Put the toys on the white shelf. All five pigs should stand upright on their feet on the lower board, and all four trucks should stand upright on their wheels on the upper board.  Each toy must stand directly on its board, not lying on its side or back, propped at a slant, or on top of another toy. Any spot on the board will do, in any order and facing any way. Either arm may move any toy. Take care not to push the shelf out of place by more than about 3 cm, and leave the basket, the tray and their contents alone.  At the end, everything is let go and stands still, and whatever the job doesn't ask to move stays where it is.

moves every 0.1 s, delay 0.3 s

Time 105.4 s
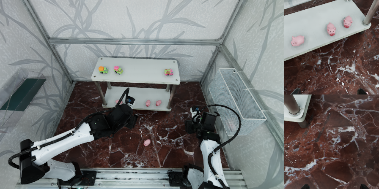C551 R574692348495572569600500507053 L489667345538565566587498451060

L533562460498523501500
L528560467498519503500
L523557473498515505500
L514545484498509505500
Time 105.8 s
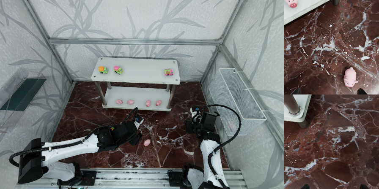C551 R574692348495572569600500507053 L497688331550570551574497432060

L506536492499505506500
L501524497499502504500
L500517498500501504500
L499514498500501503500
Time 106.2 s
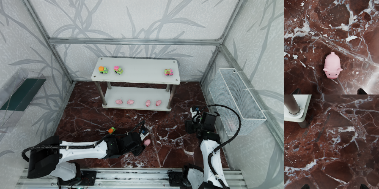C551 R574692348495572569600500507053 L502703322553574542564498423060

L499514498500501503500
L498514498500501503500
L498514498500501504500
L497513498500501504500
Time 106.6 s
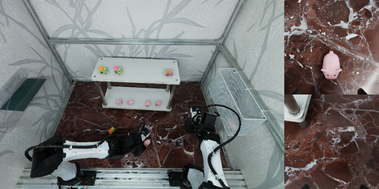C551 R574692348495572569600500507053 L502706322552574541563498423060

L498508499
L499503500
hold
hold
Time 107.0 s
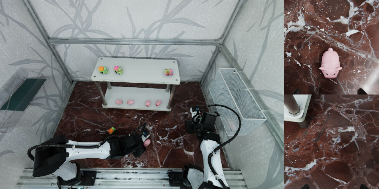C551 R574692348495572569600500507053 L502709322551576540563499422060

hold
hold
L506500505501500499500
L513501509501500497500
L520509515501500497500
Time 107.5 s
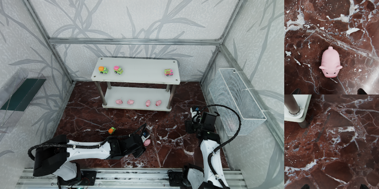C551 R574692348495572569600500507053 L502709322551576541562500422060

L526514520501500496500
L527513520501500496500
L525510520501500495500
L519503515500500495500
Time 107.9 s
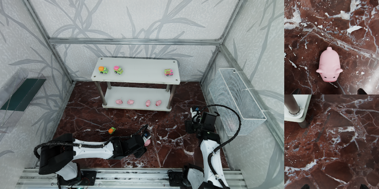C551 R574692348495572569600500507053 L504714323549577540562502422060

L516500511500500496500
L512495508500500496495
L510493506500500496495
L508492505499500497491
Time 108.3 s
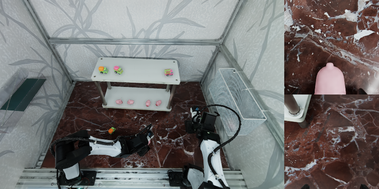C551 R574692348495572569600500507053 L508722327548578541562503422060

L507492504499500497491
L507493504499500497491
L506493504499500497491
L505495503499500498491
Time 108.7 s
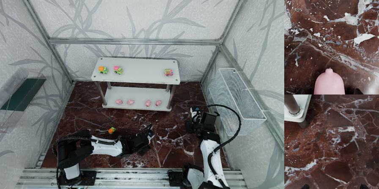C551 R574692348495572569600500507053 L509722327549577541563502422053

L503496502499500499491
L502499500499500500491
L500501499499500500491
L498502499499500501491
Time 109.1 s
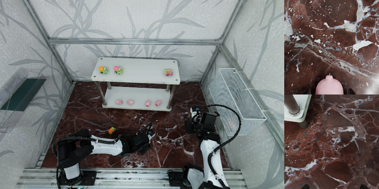C551 R574692348495572569600500507053 L511720328551576541563501422037

L498502499500500501491
L498502500500500501491
L497502500500500501491
L497502500500500501495
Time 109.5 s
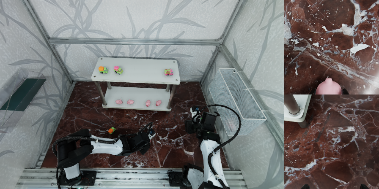C551 R574692348495572569600500507053 L512720328551576541562500422026

L498502500500500501495
L491500499499498504495
L484497499497496507506
L475485512497488508500
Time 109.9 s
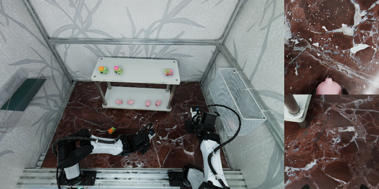C551 R574692348495572569600500507053 L512720328551576541562500422025

L466472524497481508500
L466452540500476505500
L471434549502473501500
L478436558504478497500
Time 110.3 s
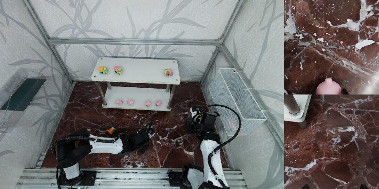C551 R574692348495572569600500507053 L508719330545580540566501424025

L480447561504484496500
L477473569503485498500
L478491574501485500500
L486503572500485501500
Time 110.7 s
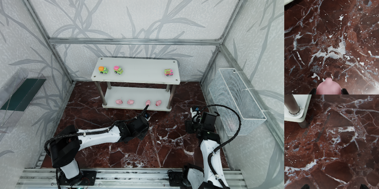C551 R574692348495572569600500507053 L502702347535579551582501442025

L491507566498486503500
L499501558500488501500
L505495556502489499500
L507497546504491498500
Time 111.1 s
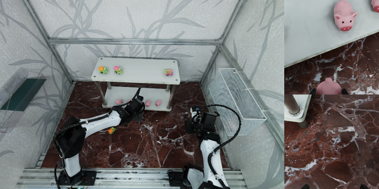C551 R574692348495572569600500507053 L495699370526578558591501458025

L508502539504492497500
L504508523503495499500
L503510513502497500500
L501503507
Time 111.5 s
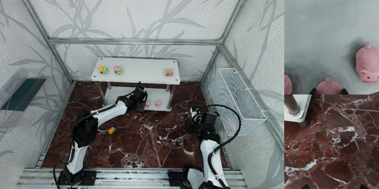C551 R574692348495572569600500507053 L498700391520577560595501469025

L501499506
L501499506
L501499505
L501499505
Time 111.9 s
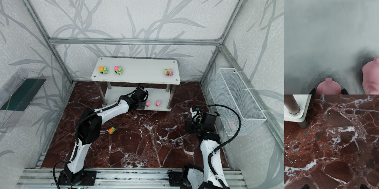C551 R574692348495572569600500507053 L498704394518577561595501470025

L501499505
L501499504
L500499503
hold
hold
